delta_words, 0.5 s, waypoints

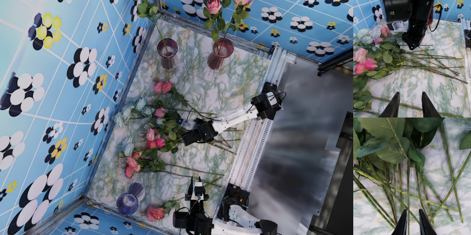R 93 1121 16, -13 99 10, 42 -4 91, 15. L 87 990 -221, 1 47 88, 100 0 -2, 29. Camera 1210, 0 100 6, 100 0 0

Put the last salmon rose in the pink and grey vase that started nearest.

R left 15 down 45 tipnear 1 tipleft 1 close 1 L right 0 tipaway 0 open 1
